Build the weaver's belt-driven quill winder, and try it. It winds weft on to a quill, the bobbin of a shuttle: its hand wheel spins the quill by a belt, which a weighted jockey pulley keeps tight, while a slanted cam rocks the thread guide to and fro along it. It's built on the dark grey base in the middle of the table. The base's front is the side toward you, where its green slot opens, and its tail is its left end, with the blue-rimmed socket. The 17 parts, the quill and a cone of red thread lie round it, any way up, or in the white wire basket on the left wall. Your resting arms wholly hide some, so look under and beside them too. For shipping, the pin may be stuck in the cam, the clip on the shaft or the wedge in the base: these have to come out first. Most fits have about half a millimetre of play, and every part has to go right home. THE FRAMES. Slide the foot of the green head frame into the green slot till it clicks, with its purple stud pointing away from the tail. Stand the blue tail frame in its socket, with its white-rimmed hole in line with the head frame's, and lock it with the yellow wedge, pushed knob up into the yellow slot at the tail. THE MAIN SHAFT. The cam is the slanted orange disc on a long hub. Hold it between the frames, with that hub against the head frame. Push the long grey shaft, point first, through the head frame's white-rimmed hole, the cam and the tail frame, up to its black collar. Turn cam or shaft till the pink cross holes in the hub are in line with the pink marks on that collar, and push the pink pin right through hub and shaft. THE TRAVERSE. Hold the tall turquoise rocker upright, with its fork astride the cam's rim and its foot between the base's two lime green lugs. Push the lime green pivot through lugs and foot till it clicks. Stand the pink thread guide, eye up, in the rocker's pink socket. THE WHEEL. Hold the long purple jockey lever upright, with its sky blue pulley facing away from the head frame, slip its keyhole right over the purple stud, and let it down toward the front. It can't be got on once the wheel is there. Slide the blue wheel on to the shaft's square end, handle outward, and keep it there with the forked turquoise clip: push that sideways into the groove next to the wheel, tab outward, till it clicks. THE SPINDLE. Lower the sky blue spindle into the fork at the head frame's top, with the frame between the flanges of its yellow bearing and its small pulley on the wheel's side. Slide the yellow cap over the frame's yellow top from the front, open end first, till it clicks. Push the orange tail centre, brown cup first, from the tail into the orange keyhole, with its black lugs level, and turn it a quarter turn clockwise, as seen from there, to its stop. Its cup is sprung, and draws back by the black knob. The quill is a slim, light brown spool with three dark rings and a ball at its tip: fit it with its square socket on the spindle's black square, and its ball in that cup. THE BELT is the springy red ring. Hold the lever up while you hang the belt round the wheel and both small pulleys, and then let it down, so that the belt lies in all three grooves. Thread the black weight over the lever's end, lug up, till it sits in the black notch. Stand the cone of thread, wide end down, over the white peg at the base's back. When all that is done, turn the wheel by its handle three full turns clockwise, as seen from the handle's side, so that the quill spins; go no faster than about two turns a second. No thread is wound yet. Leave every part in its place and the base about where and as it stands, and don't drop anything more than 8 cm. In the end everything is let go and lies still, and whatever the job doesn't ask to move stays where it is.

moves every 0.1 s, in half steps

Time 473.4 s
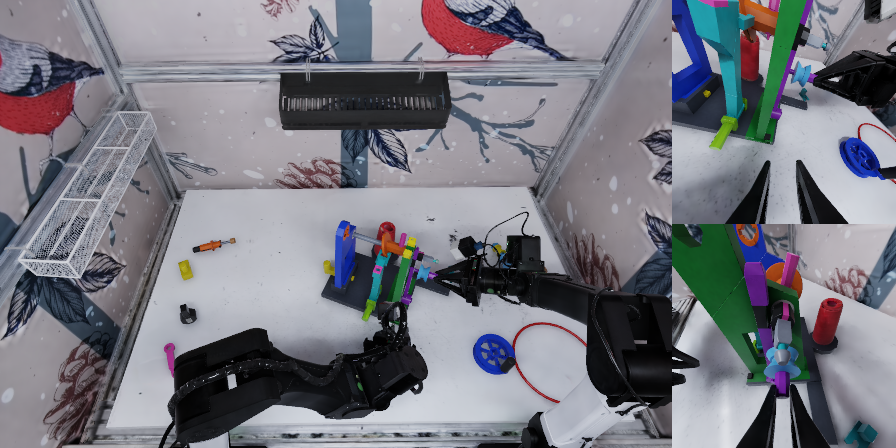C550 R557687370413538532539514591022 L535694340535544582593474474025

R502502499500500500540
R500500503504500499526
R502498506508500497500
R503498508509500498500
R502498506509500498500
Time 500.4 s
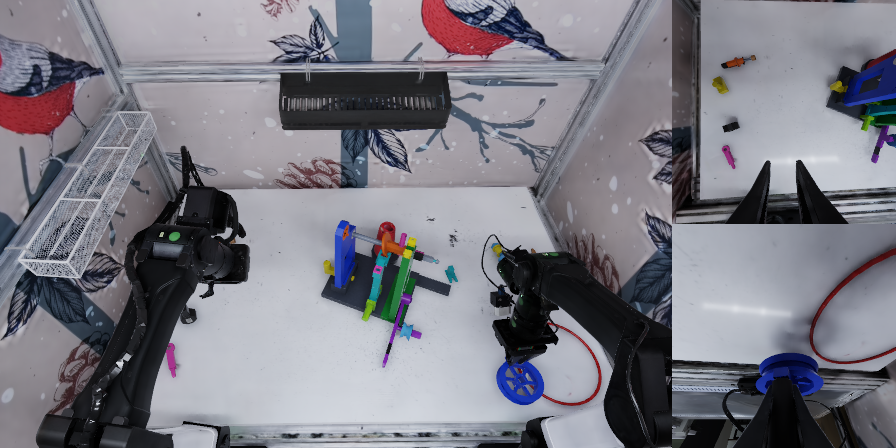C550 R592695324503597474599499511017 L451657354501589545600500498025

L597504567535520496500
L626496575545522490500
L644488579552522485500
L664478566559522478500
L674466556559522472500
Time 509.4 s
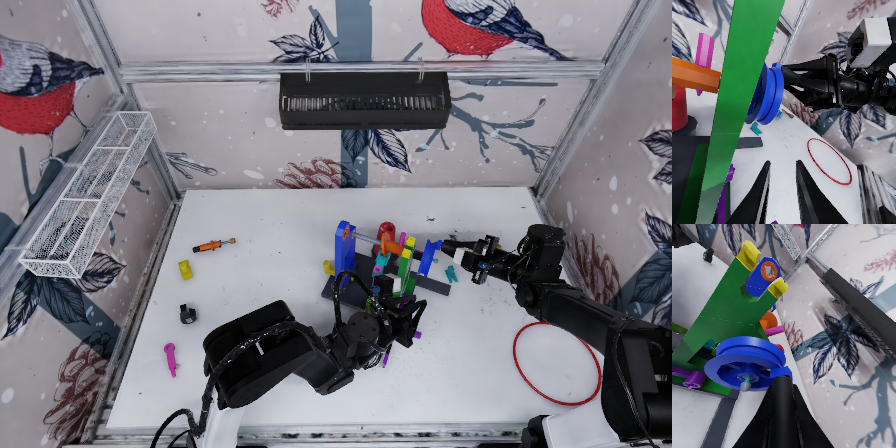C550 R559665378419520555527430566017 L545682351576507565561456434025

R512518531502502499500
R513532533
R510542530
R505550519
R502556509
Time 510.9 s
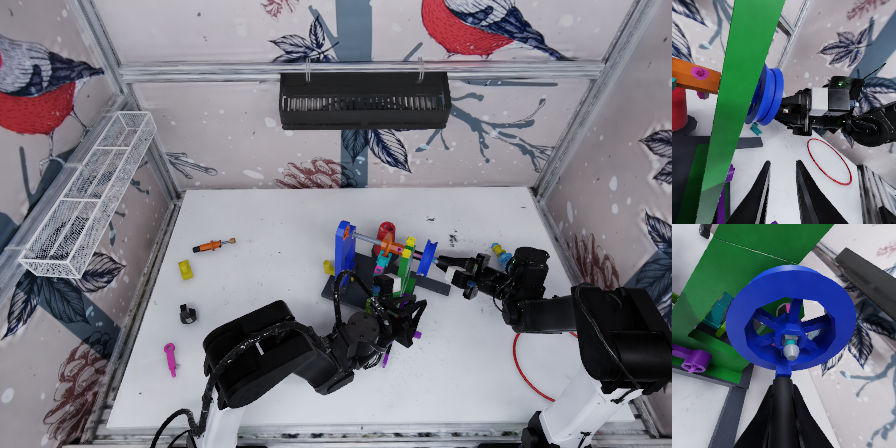C550 R560683380421519558529428563017 L545682351576507565561456434025

R479516463496492501500
R479514463496492501500
R482510466496494501500
R484506472496494501500
R487504477496494501500
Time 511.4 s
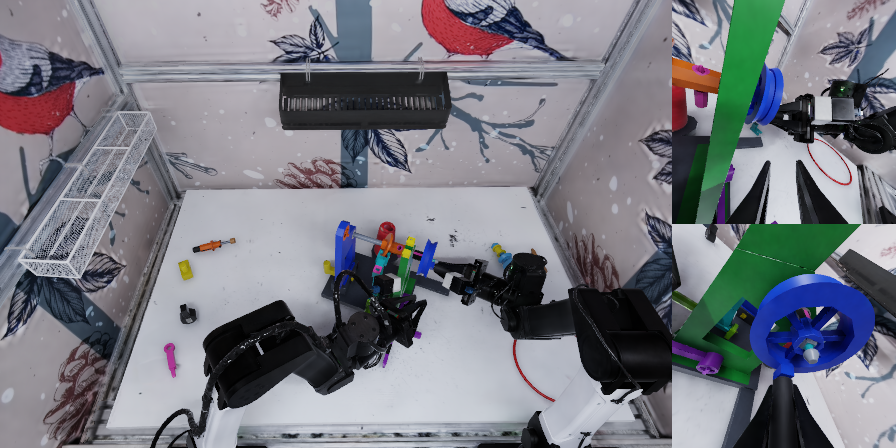C550 R558685377420519557529429564017 L545682351576507565561456434025

R487502480497494500500
R487502480497494500500
R487502480497494500500
R488502481497494500500
R490500487
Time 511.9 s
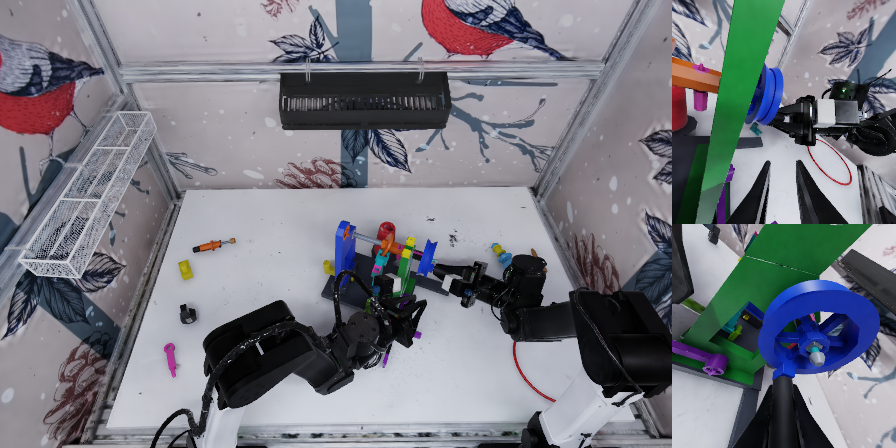C550 R558685375420520556528430565017 L545682351576507565561456434025

R493500490
R495500494
R494500495
R494498495
R495500496
R495500496
R495498496
R495498496
R495500496
R495500496
R495498496
R495500496
R495500496501496502520
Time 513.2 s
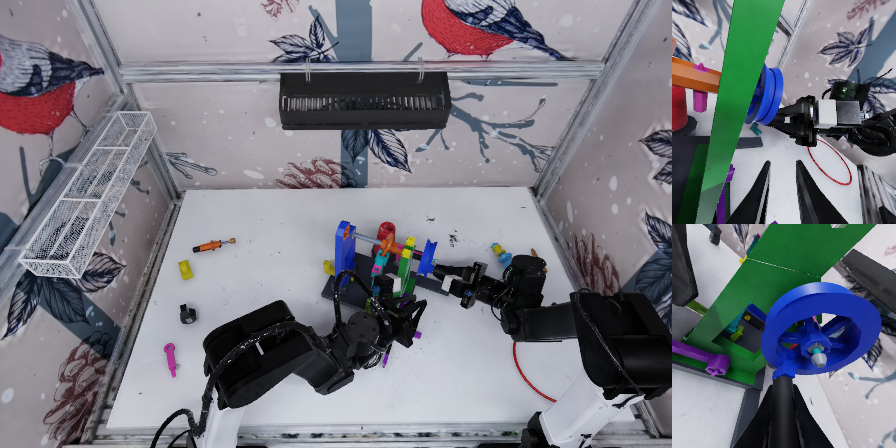C550 R557685375419520556527430566021 L545682351576507565561456434025

R495500496501496502520
R502500499501500502513
R521502511500508500500
R524506515499510498500
R520508513497510500500
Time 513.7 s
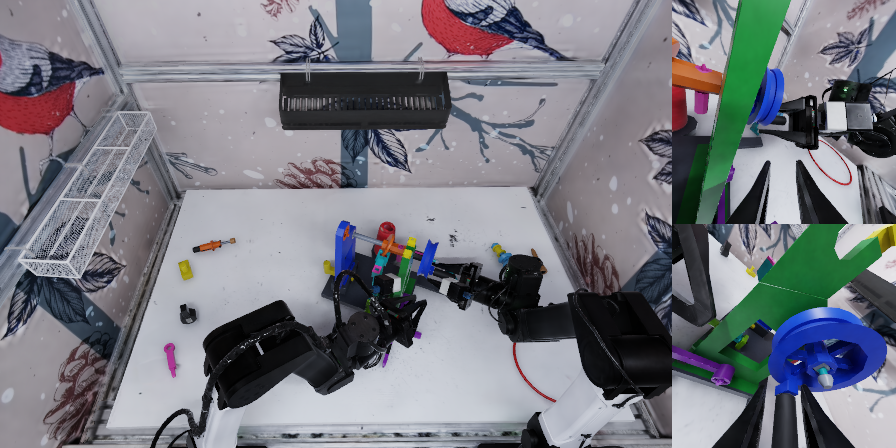C550 R555684373417519552525429566036 L545682351576507565561456434025

R515506509497508500500
R508506507497506500500
R506508505497504500500
R505508504
R501506502
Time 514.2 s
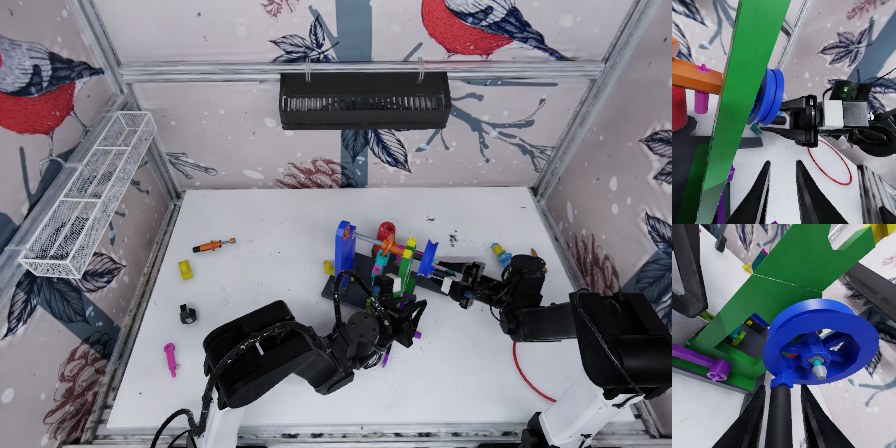C550 R556684374418519554526429565036 L545682351576507565561456434025

R500506500
R500506500
R499506498
R499504498
hold
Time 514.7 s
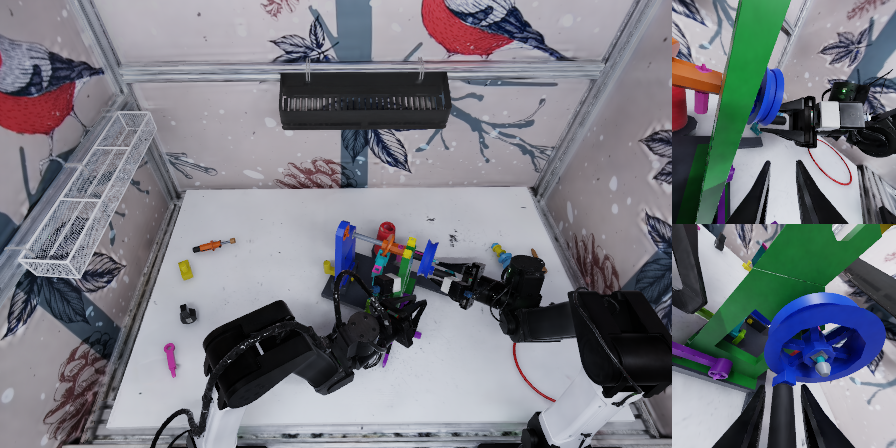C550 R556685374418519554527429566036 L545682351576507565561456434025

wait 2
R515496491
R532492483500502500500
R550488469499502498500
R554480459499498498500
R549480455490496503500
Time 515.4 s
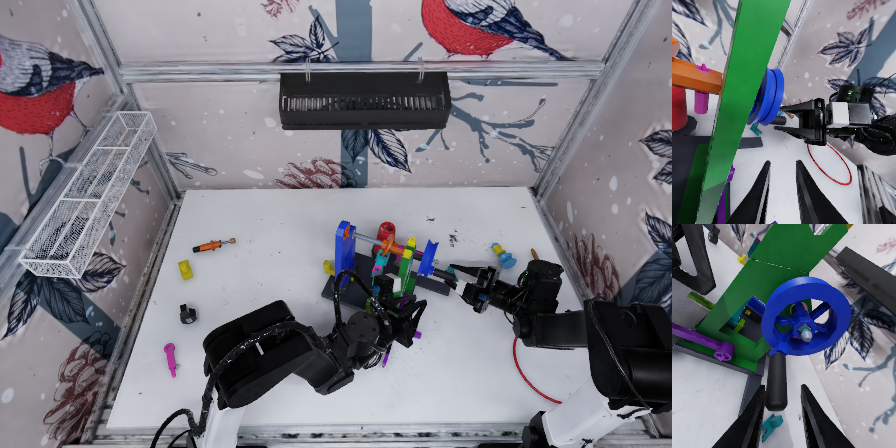C550 R566684372421520559531430565036 L545682351576507565561456434025

R543490454479496509500
R540506464458502514500
R539514472442506519500
R539518498426514519500
R540514522418520518500
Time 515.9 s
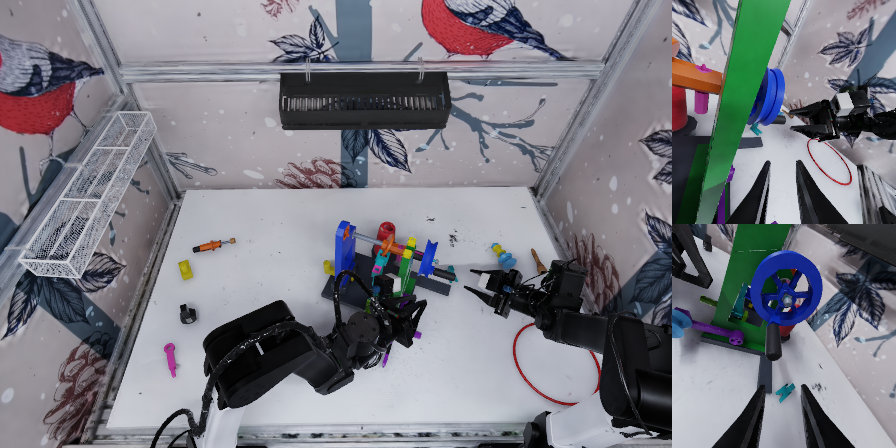C550 R576685370424530558541452578036 L545682351576507565561456434025

R534524537407524511500
R529548544397530504500
R519566538389534497500
R510568533386536489500
R498560524388542482500
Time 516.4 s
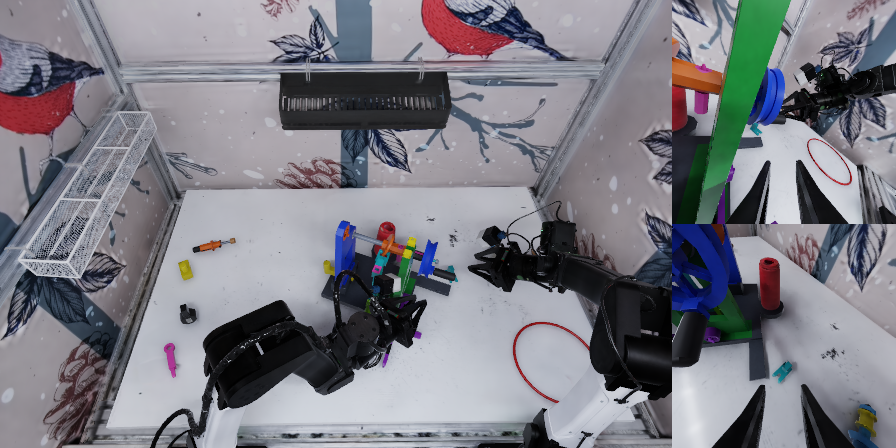C550 R582691385435560547557497582036 L545682351576507565561456434025

R495552519390546478500
R490546507397554471500
R491542502401558463500
R490536493410562455500
R489528489418564449500
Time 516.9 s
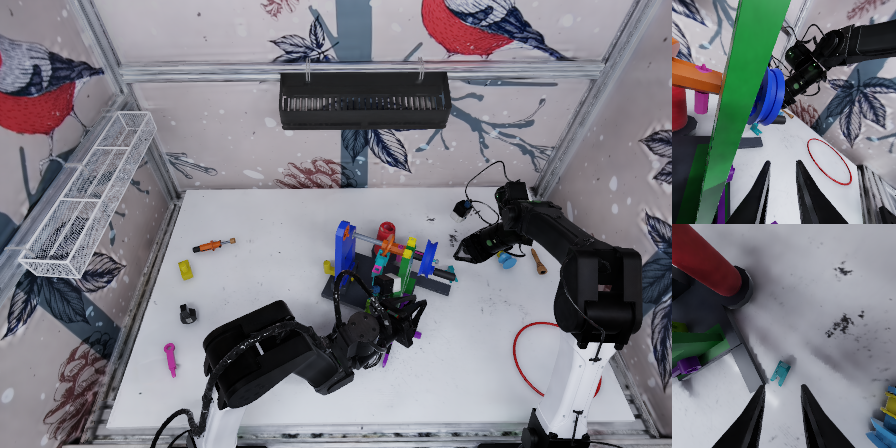C550 R578698395461589523581521555036 L545682351576507565561456434025

R493520478431564447500
R496514472443562445500
R504512466455552451500
R510512467466544456500
R514520469476530468500
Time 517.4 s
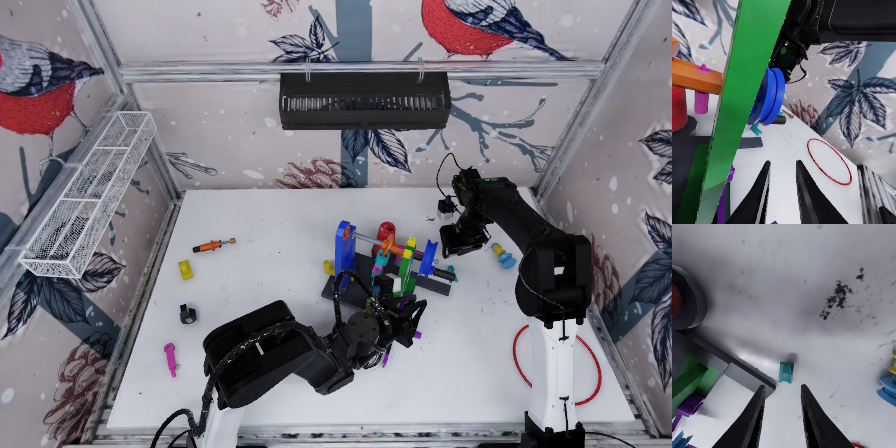C550 R575701396492599507597506523036 L545682351576507565561456434025

R514528472483520478500
R511518479487510487500
R507512480490504490500
R503508480490500493500
R500506480491498495500
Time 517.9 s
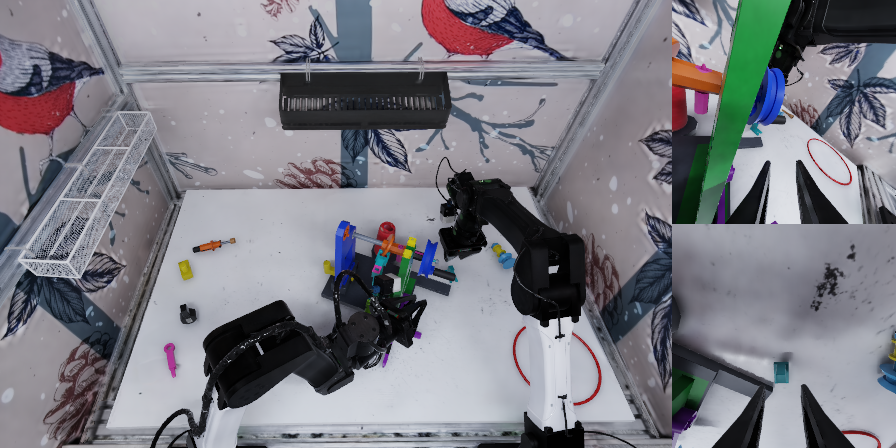C550 R576703395498600505599501515036 L545682351576507565561456434025

R499506478489496496500
R497506480490496497500
R498504481490496497500
R499502488493498498500
R500500493
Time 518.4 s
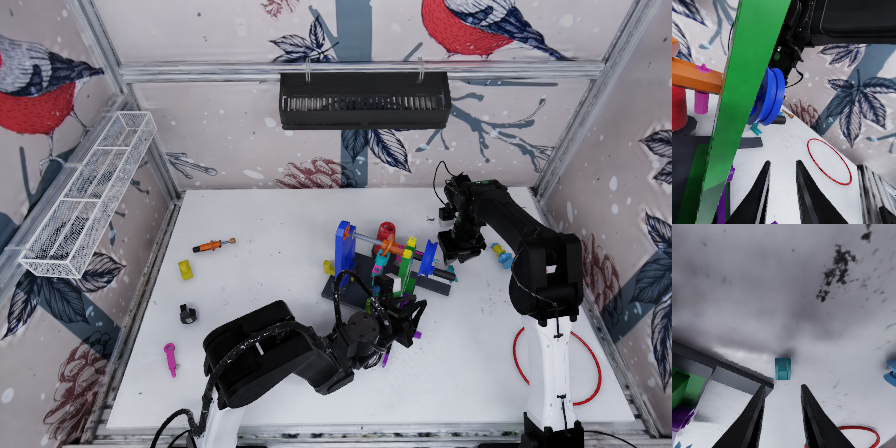C550 R576705392500600500599500516036 L545682351576507565561456434025

hold
R501492504
R500492507
R499494506
R499496506
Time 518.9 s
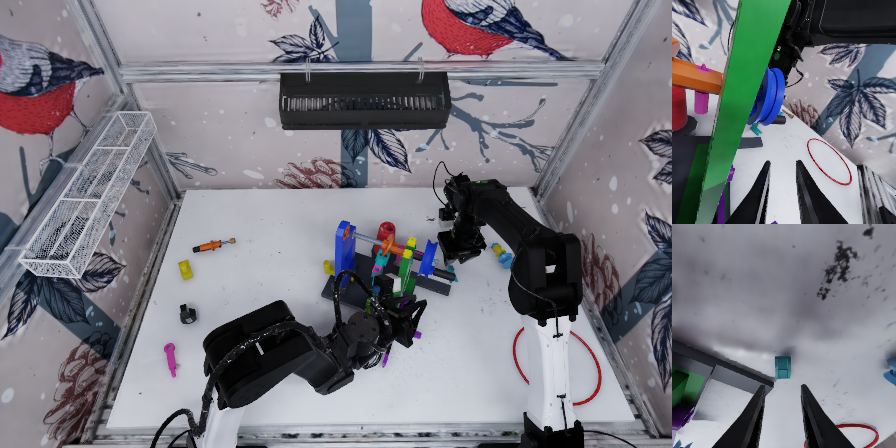C550 R576704392500600500599500516036 L545682351576507565561456434025

hold
R500498503
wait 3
R503504500501500502500
R504510499502500503500
R505518496504498502500
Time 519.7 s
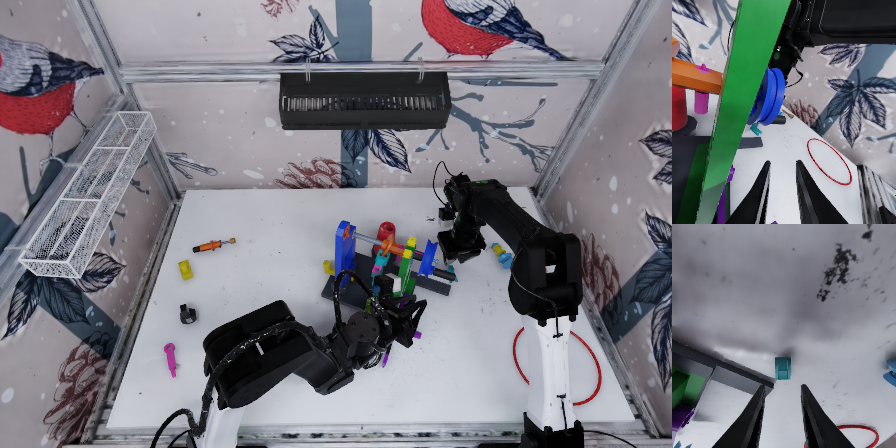C550 R576705392500600500599500516036 L545682351576507565561456434025

R505522494
R506520498
R504510505510500503500
R502508506510500503500
R504502505507500502500
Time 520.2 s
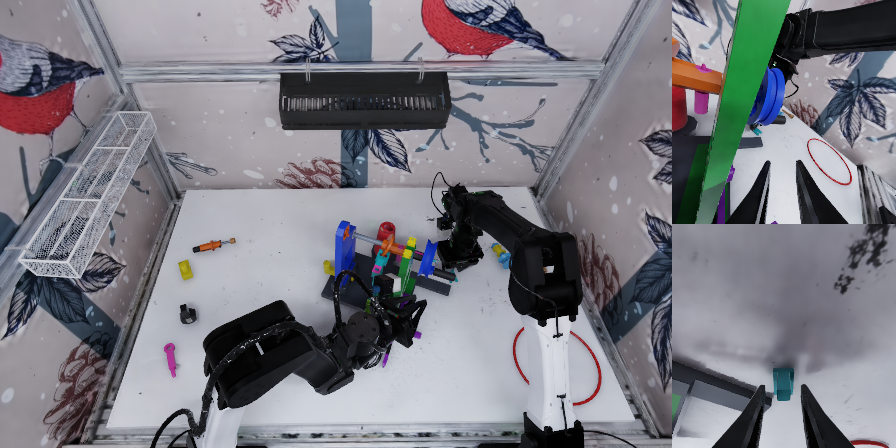C550 R576712391500600499599500517036 L545682351576507565561456434025

R503496508508500504500
R503498508507500502500
R504504505507500502500
R504504502
R506502501
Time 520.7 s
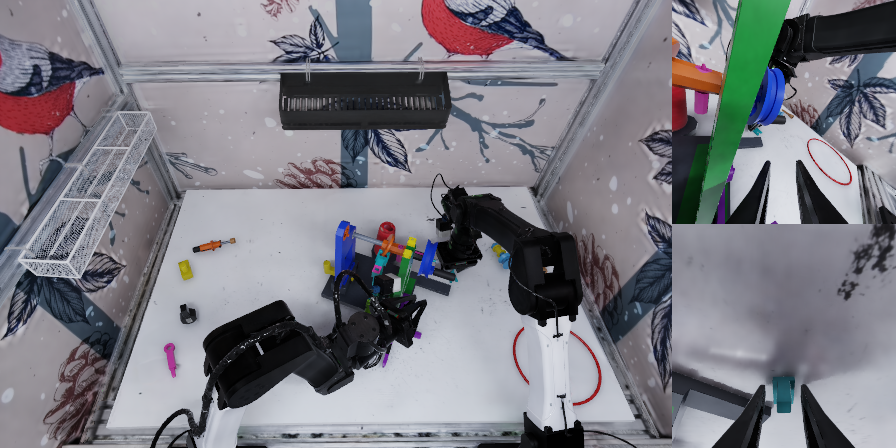C550 R576714392500600501599500517036 L545682351576507565561456434025

R506496501
R506492501504500502471
R504492499501502502471
R506492498501502502485
R506492498
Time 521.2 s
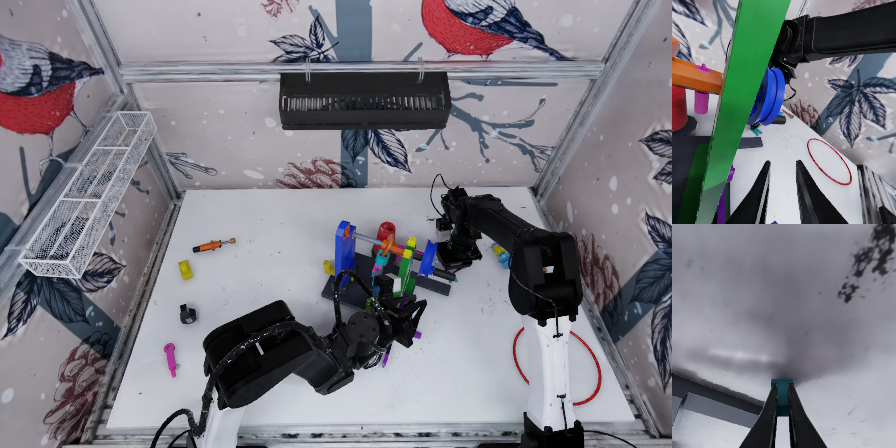C550 R576714392500600502598500517011 L545682351576507565561456434025

R503492498
R503492498
R503492498501500502505
R502492499
R501492502
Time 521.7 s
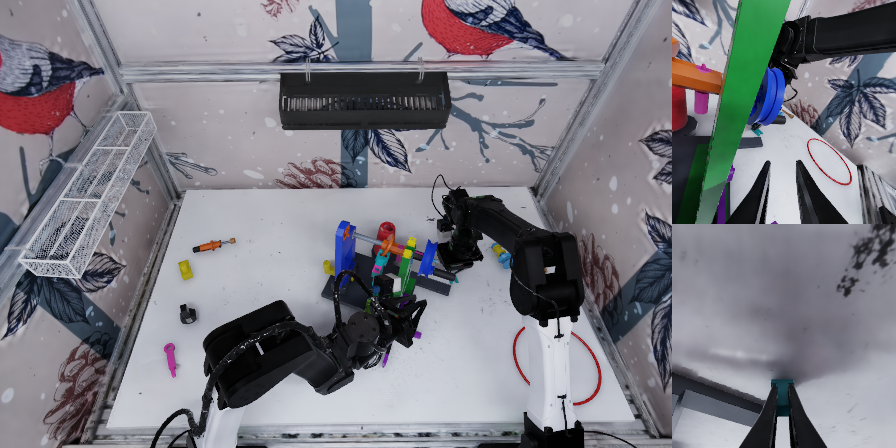C550 R577714391500600501599500517012 L545682351576507565561456434025

R498492504
R498494504
R497496502
R497498502
R498498504
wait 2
R497484502
R496470501500498497500
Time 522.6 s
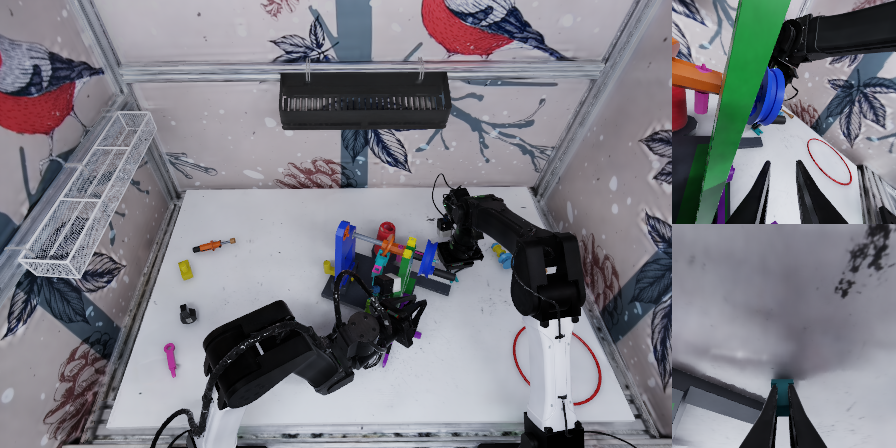C550 R576713391499600502599501517012 L545682351576507565561456434025

R496448501
R500430500
R501430494
R503440490
R502466486
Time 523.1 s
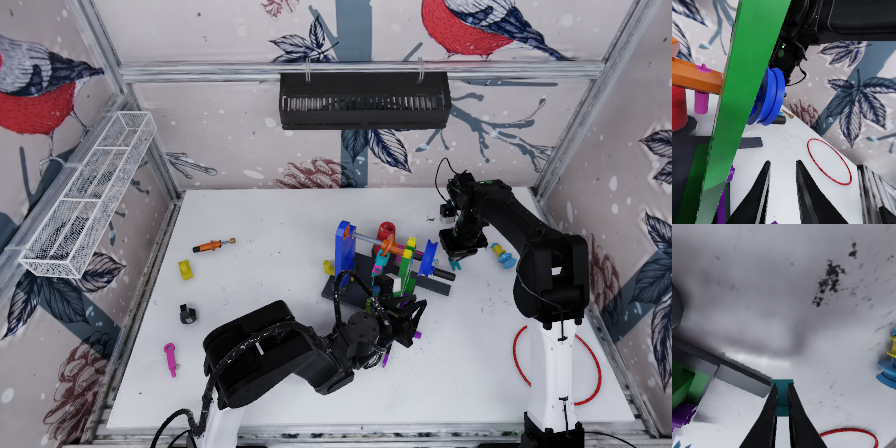C550 R576702394498600506599501517012 L545682351576507565561456434025

R502486486493500498500
R502498486493500498500
R501498492
R501498494
R501498494
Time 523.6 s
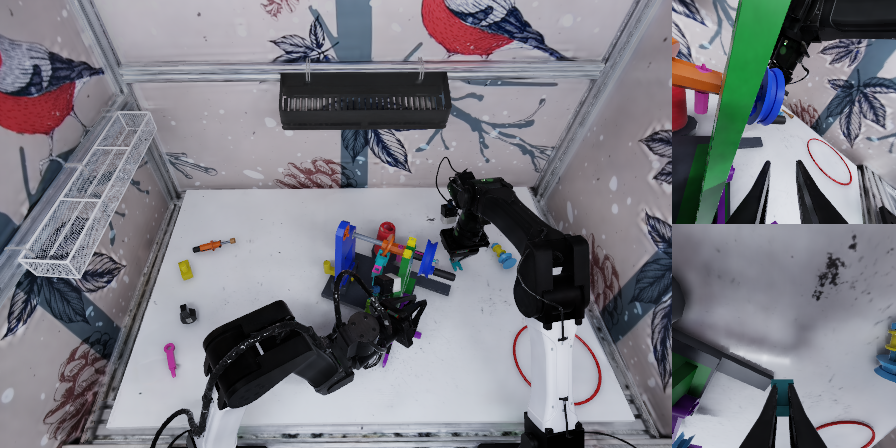C550 R576701392499600503599501517012 L545682351576507565561456434025

hold
hold
hold
hold
hold
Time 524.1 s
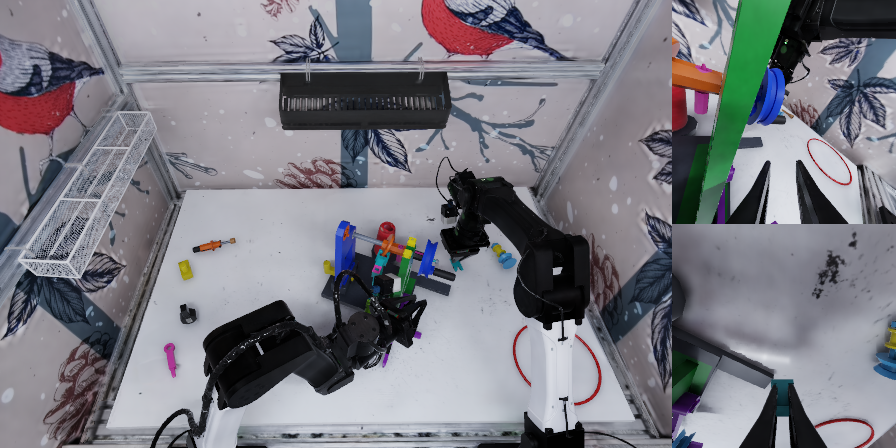C550 R576700392499600503599501517012 L545682351576507565561456434025

hold
R509498511509502508500 L512492483
R519492521516502518500 L524482466499502498500
R532480536533502533500 L544474449
R545464551548502546500 L556462439
R544436567570496555500 L561468455
R531412580589490560500 L561482471502494496500
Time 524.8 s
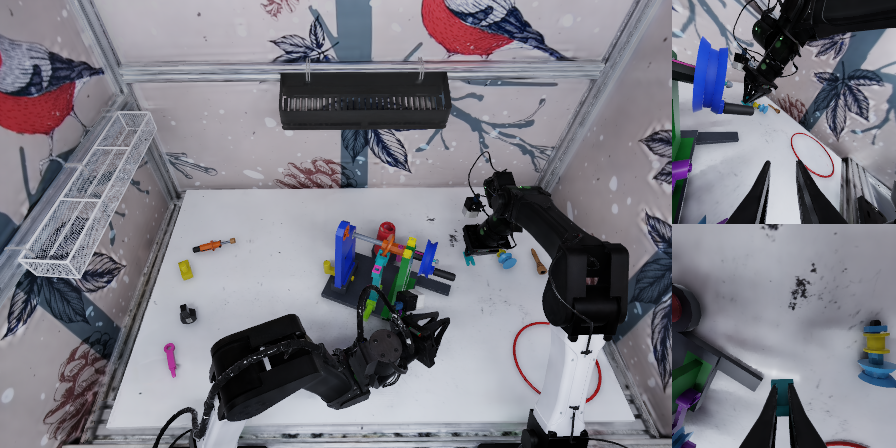C550 R586696395480595523598517514012 L557679339579506561557456431025

R506380576605478561500 L546502495502490499500
R486352571613472559500 L536534508498490504500
R463326551617460554500 L516538511496490505500
R454308528619454550500 L505522509498492504500
R440304488619444543500 L499504508498494501500
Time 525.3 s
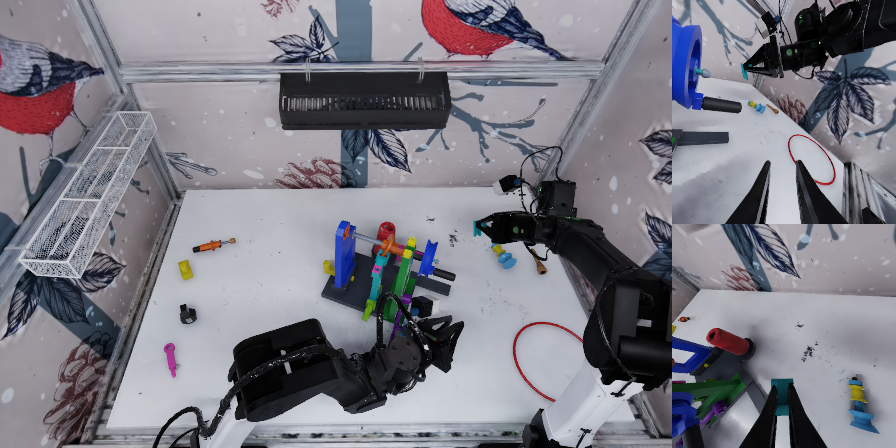C550 R585672401448555565585532541012 L563682339577507563559456433025

R433306453614438536500 L499498506
R426332413608430526500 L499498506
R424354384602426518500 L499500506
R418414367589428507500 L501500504
R416464358578430500500
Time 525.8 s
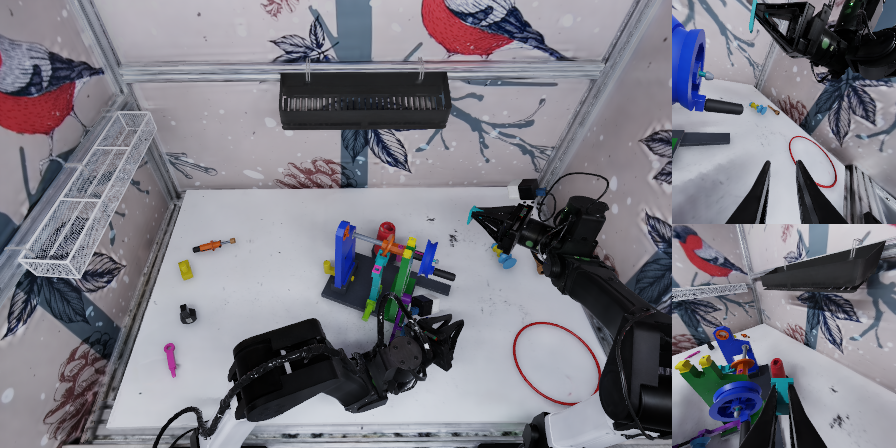C550 R572649385419508557558508581012 L563682340576506564560456434025

R424520384556446497500
R429556411539460495500
R439564446525476496500
R451568472516486498500
R459558496510494497500
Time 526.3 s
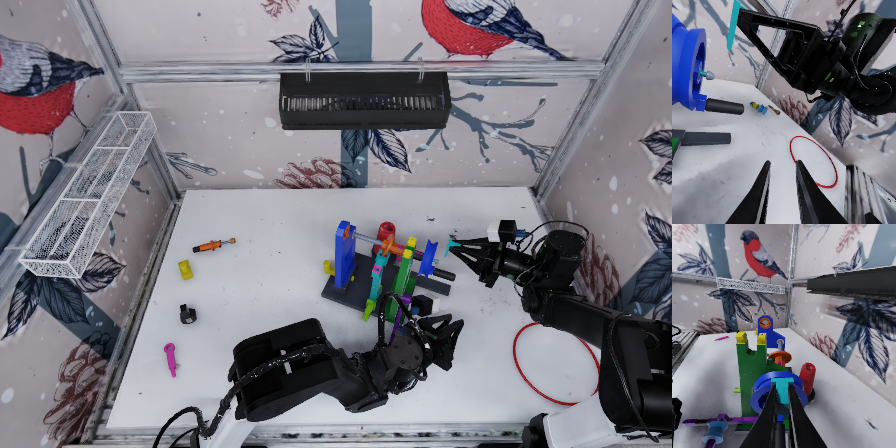C550 R558658371408501539539494592012 L563682340576507565560456434025

R465546507509498498500
R478526507509502498500
R489518506507504500500
R500514503506504501500
R500516500
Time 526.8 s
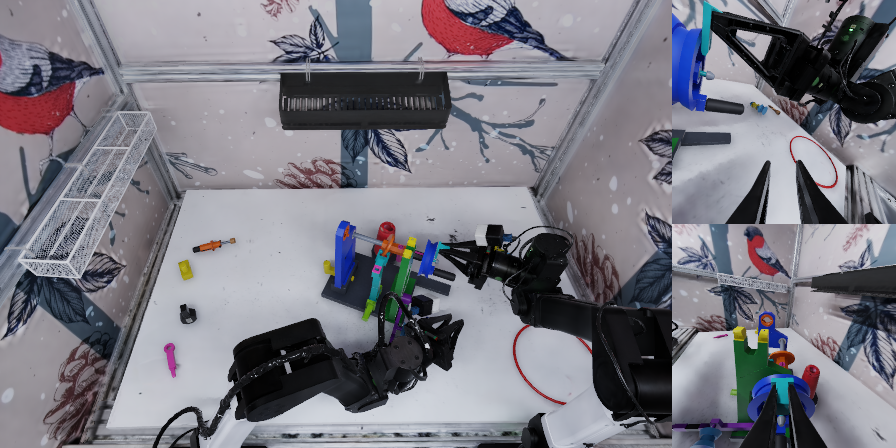C550 R555660372408501538538491592012 L563682340576507565560456434025

R499518498
R499522498
R499518498
R500508500
hold
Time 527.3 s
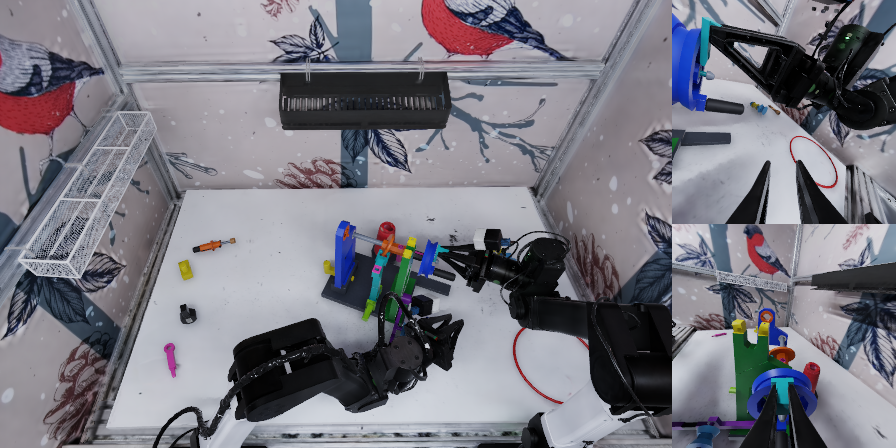C550 R555663372408500539539490592012 L563682340576507565560456434025

hold
hold
hold
hold
R500504500
R499506498500498500500
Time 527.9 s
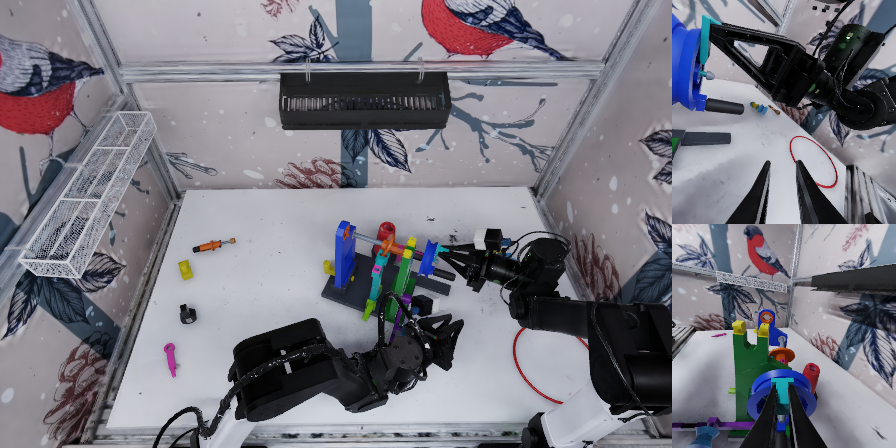C550 R555663372408500539539490592012 L563682340576507565560456434025

R502508499
R504510499
R506510501
R506512501
R506514501
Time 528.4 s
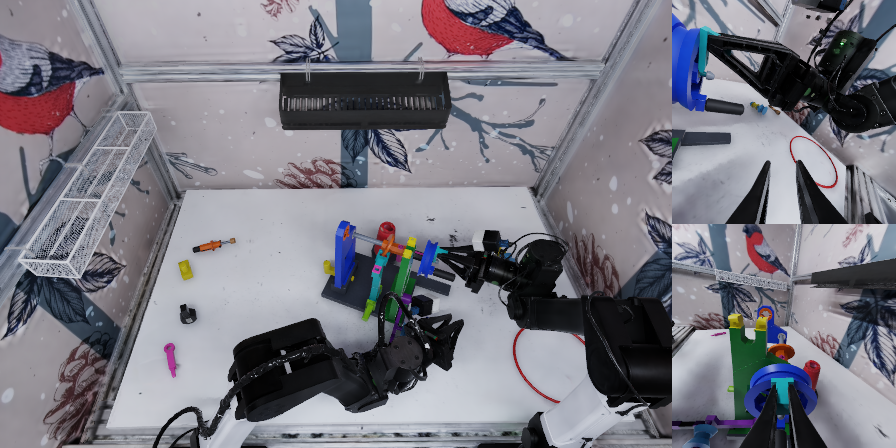C550 R555665373408500539539491592012 L563682340576507565560456434025

R504516499
R504514499
R504516499
R504516499500500500500
R506518501
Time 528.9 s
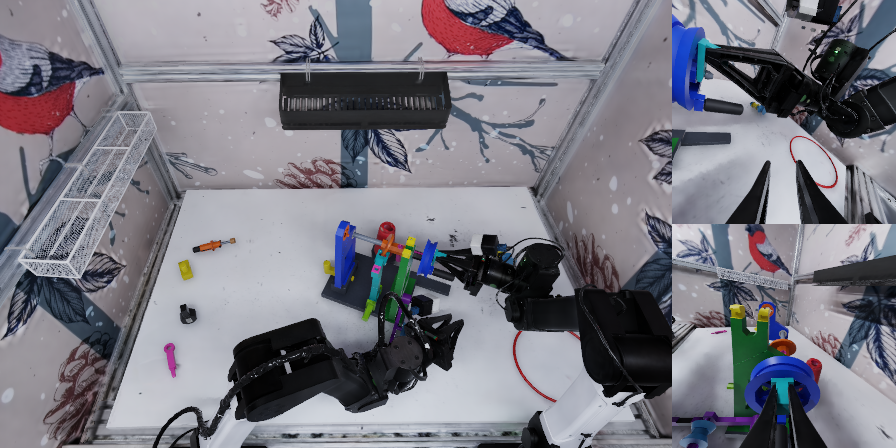C550 R555668372407499538538489592012 L563682340576507565560456434025

R506516501
R507516502494502499500
R506514501492502499500
R507514502492502499500
R507516502492502499500
R507516502490502500500
R504514499490502500500
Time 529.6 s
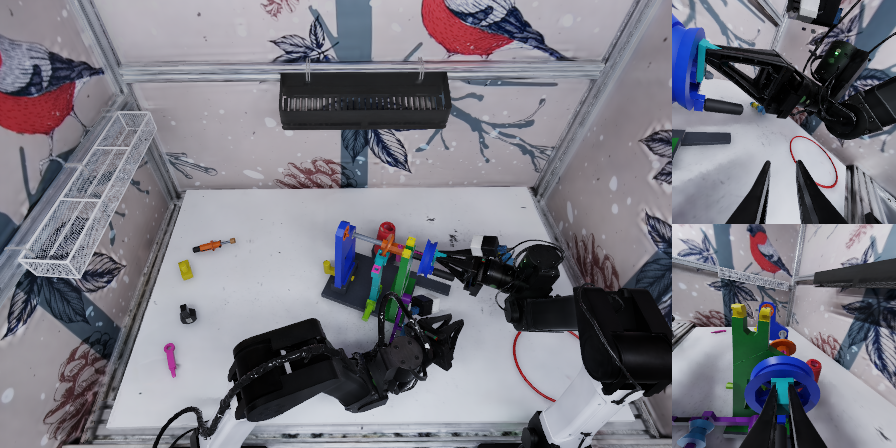C550 R555668372407499538538488592012 L563682340576507565560456434025

R503514500492502499500
R503512500493500500500
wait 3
R503508500496500501500
R501514502494500502500
R501512502494500502500
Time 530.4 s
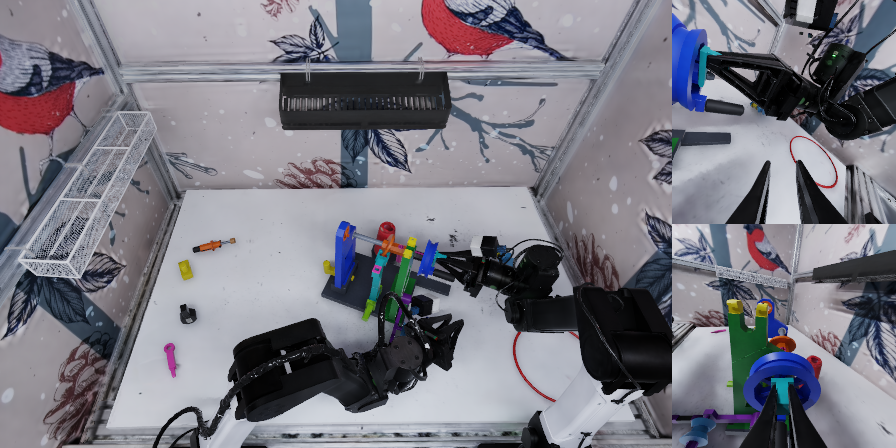C550 R555669373408500538538490592012 L563682340576507565560456434025

R501512502493500500500
R502512499491500502500
R502512499491500502500
R500512500493500500500
R500512500491500502500
R502512499493500500500
R500512500493500500500
R500510500493500500500
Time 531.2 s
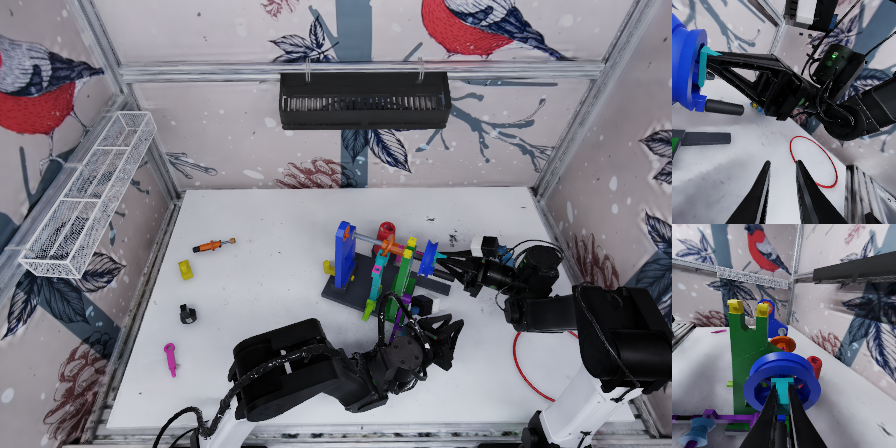C550 R555669373408500538538490592012 L563682340576507565560456434025

R500510500493500500500
R500510500493500500500
R500510500
R500510500
R500510500
R500506500497500500500
R500502500
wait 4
R500502500498500501520
R500502500498500501520
R500494500503500500513
R498468501517500499500
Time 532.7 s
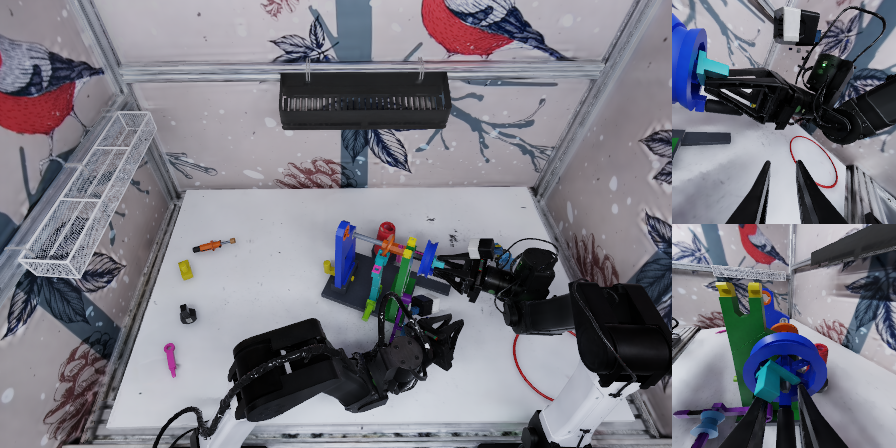C550 R555675372408503538538501592031 L563682340576507565560456434025

R500460503522500499500
R500460503522500499500
R500462503522500499500
R498470504519500498500
R498480504514500499500
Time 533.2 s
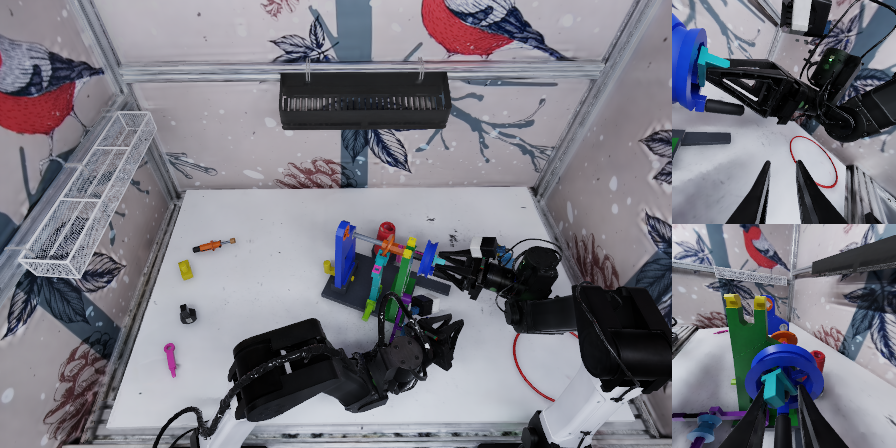C550 R555671372408501538538495592031 L563682340576507565560456434025

R500490503507500500500
R501496502
hold
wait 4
R511502494
R523502490
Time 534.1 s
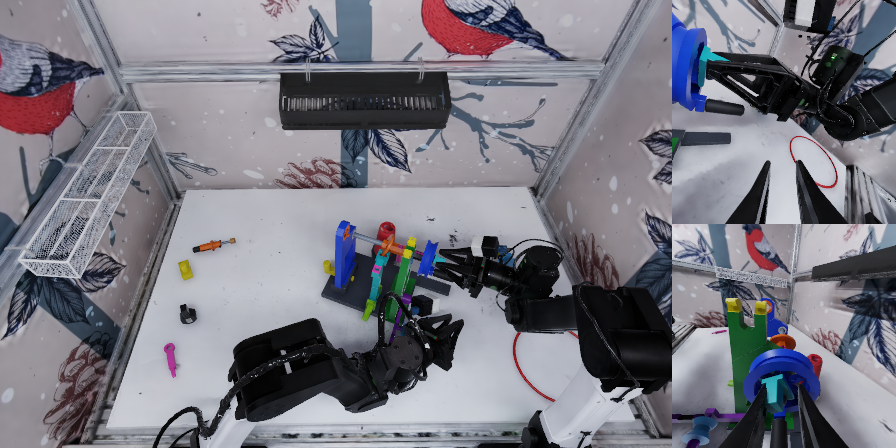C550 R556670373408500539539492592031 L563682340576507565560456434025

R538502484
R545504476
R538510471 L503478510500498493527
R530514467496494501500 L509456521499496486526
R530516490492502499535 L514414532498494474514
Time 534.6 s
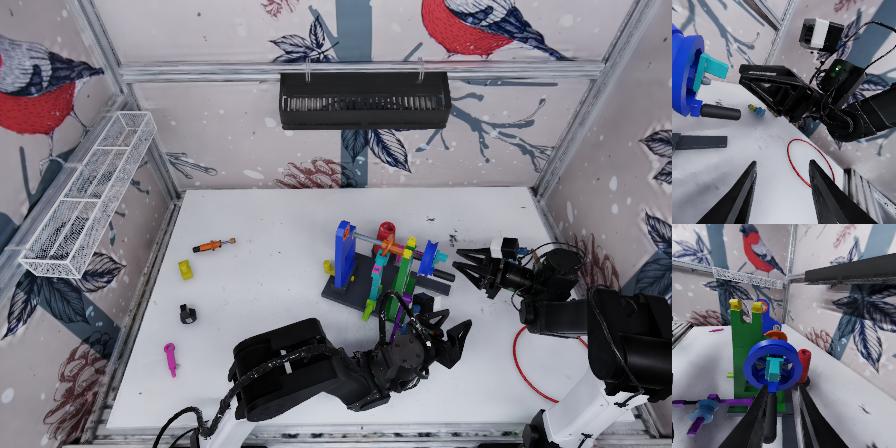C550 R565668372409500542541490590039 L564679341576504565559453434051

R535518513489512499535 L518386539496492465500
R557526545480530497518 L511354550494490456500
R578532572475544497500 L501330557493488452500
R611546589467560493500 L482310562495486451500
R635562593459568489500 L464298565495484451500
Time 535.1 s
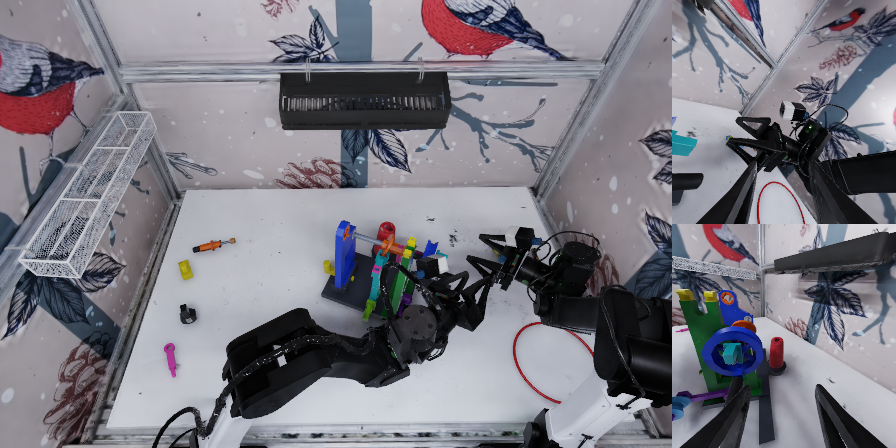C550 R580670382421506561561495579065 L569652351570484569546437438051

R655582580449574483500 L440310573498480461500
R664600563440576481500 L424328581500476470500
R662624534431574475500 L398364594501468492500
R659640509423570476500 L381390601502462506500
R618658493425558477500 L364430605502456526500
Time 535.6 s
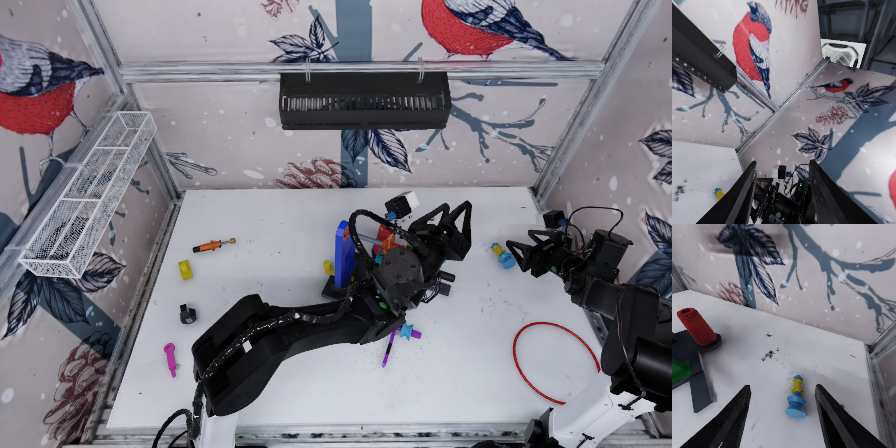C550 R612681394461536585591500542065 L553623370552471580547431445051

R580670486427550480500 L354456605502454539500
R527660492442534487500 L350494600496454551500
R491634505458522492500 L350522597493456556500
R479596519476512495500 L350548587487460558500
R481572527487508500500 L350570580481464557500
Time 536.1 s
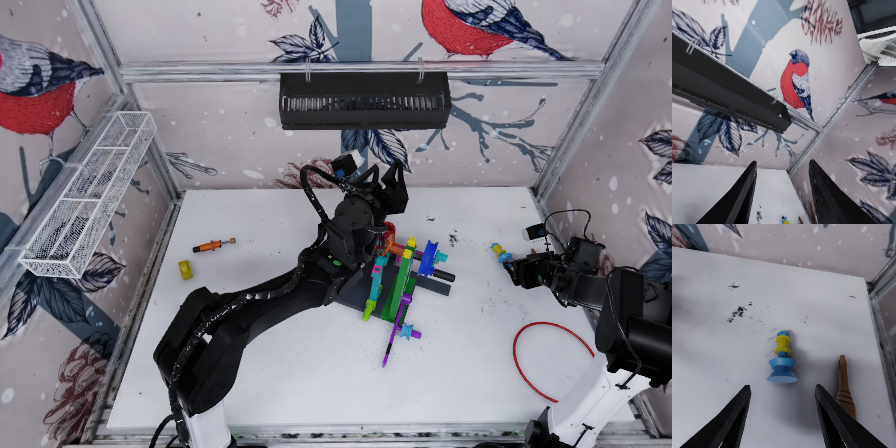C550 R616704394479562576597501526065 L523623394531483594576445465051

R493544523496508501500 L351588569475468557500
R499522518498506501500 L352592561472472552500
R497512510 L353594545471476548500
R496510508 L353590535470480543500
R494514505 L353590522468482537500
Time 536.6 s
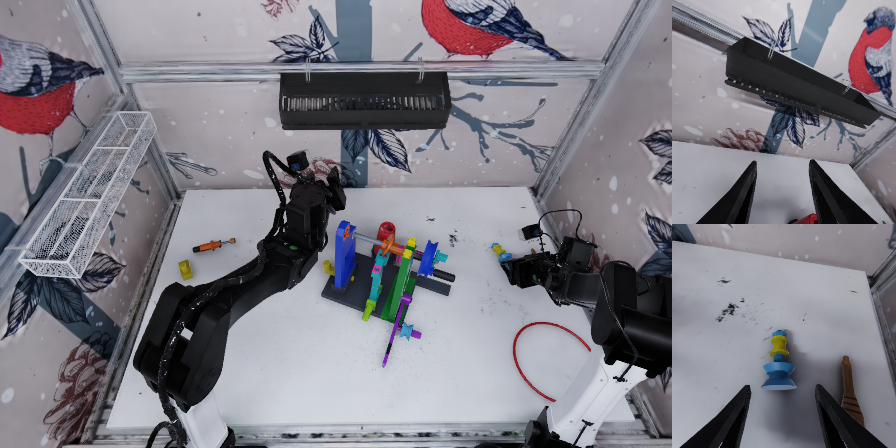C550 R617706396482563576597500523065 L491642409510507599594466493051

R492514503 L354588514467482533500
R492514503 L354592501466484528500
R494512499 L353596492465484527500
R497506500 L350598479463484524500
L351596471463484521500
